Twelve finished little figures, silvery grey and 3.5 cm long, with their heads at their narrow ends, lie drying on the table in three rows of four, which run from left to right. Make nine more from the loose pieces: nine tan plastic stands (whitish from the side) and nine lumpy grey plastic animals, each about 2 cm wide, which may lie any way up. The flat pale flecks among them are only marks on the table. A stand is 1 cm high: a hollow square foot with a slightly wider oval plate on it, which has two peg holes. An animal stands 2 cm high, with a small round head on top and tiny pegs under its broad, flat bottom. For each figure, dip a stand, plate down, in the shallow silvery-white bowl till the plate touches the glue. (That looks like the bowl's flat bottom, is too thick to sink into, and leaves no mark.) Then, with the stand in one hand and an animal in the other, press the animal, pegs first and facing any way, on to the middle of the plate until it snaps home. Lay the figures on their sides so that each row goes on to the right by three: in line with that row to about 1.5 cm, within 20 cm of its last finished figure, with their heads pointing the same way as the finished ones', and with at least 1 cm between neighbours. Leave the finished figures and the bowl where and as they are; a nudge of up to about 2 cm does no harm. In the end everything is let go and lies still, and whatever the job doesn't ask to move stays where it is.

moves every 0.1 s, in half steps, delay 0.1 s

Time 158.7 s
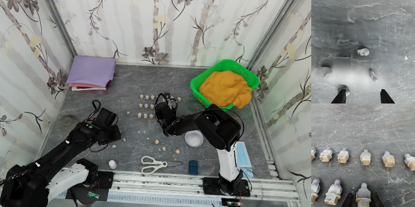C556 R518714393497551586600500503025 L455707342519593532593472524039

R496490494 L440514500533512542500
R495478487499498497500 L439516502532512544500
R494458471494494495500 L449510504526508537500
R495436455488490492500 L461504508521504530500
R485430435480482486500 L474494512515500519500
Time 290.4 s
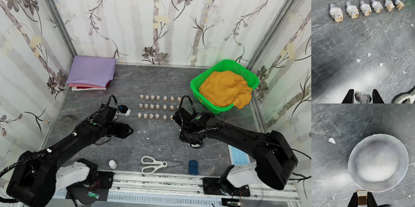C556 R546705339508598520596498472013 L473704348556578528580457458020

R518494531508432506500 L560458514455480465500
R514496531508432506500 L558454513454480467500
R510496529511432505500 L557450512451480468500
R504508524511440505500 L553446510450480469500
R502520519511446505500 L551448505448482470500
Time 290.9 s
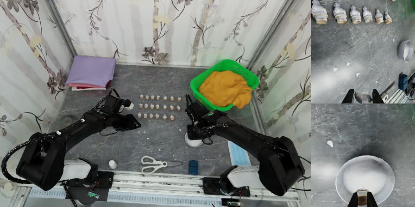C556 R553706344499598521599498511013 L484699353566573516575435488020

R497534512510462507500 L549450499444484473500
R493544505510474507500 L547452498442484474500
R492540498512484508500 L546450498441484476500
R495532493511490510500 L545450495440484478500
R498522490511494510500 L546450493439486479500
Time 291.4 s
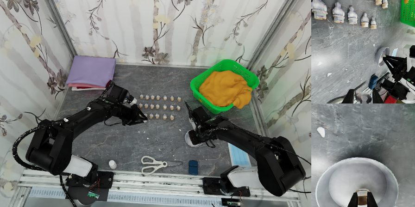C556 R556715343496598520596498529013 L492692357574567505565426517020

R499514488511496510500 L546450493436488480500
R501516485505498507500 L543452494437488483500
R502520483 L539452492437488483500
R499506488 L531458486447492486500
R497494496 L523466484457496488500
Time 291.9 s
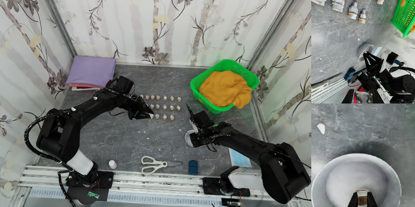C556 R556716342493596526595499531013 L500685361580560494556431546020

R489466508499498502500 L515474483469498491500
R484440519500496504500 L509480482477500493500
R480432528504496506500 L507484481483502494500
R474426530511490514500 L506484483487504494500
R474428525515486520500 L505484485489504495500
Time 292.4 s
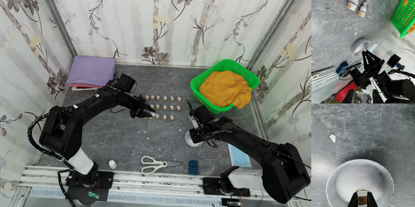C556 R554709345491596526595500532013 L501683360581557490553436556020

R471426524522480528500 L505484485489504495500
R464418529531476537500 L503486488491504496500
R459418534538472541500 L502492492493502497500
R456420536542470542500 L500498496
R454424536544468541500 L503498499
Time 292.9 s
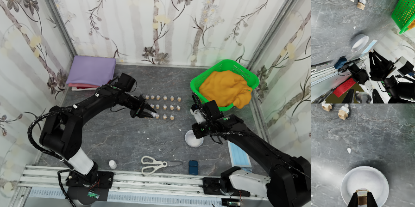C556 R552698349475590535591509541013 L502681359582555486552437558020

R453430533544468541500 L507496503498500499500
R453428533547468541500 L515486510494498499500
R452422535549468541500 L523476516490498497500
R455418534552470543500 L534466521486496498500
R455414534555470542500 L541460522479496498500
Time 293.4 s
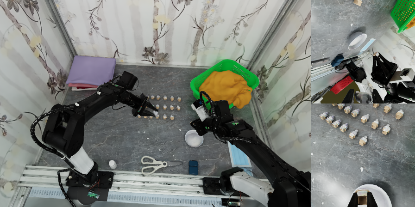C556 R547689354452575546581518555013 L505678360583553484551439560020

R454412531557472543500 L545456522474494499500
R454406531560472542500 L547454523470494499500
R457402530562472541500 L544456519467492500500
R459398529562474541500 L544458519464492500500
R461394526565476540500 L543460516463492502500
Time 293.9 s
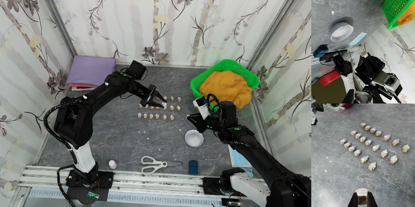C556 R543683358435554554571520567013 L514670366584549479549445568019

R464394525565476540500 L541460516463494502500
R465398521564478542500 L539466512468494502500
R468396520564480542500 L535470506470494503500
R472400511558484537500 L525482499476496504500
R480402506554488531500 L516490499481496502500
